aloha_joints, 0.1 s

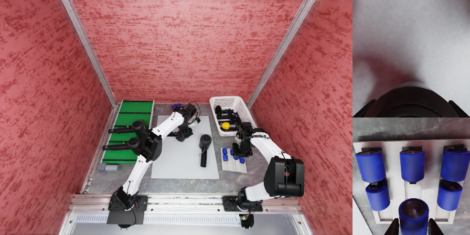R joints -4 86 59 -63 -1 4, 246 -319 78, 0 1 -100, -13 -99 -1, 28. L joints -37 139 130 -70 0 25, 409 -6 78, 15 -11 -98, -88 -47 -9, 73. Camera -119 57 893, 63 0 -78, 0 -100 1
[-0.645, 2.421, 2.268, -1.226, -0.007, 0.433, 0.81, -0.067, 1.503, 1.021, -1.093, -0.017, 0.064, 0.31]

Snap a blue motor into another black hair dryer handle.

[-0.697, 2.296, 2.165, -1.341, 0.169, 0.857, 0.35, -0.068, 1.499, 1.030, -1.096, -0.019, 0.063, 0.00]
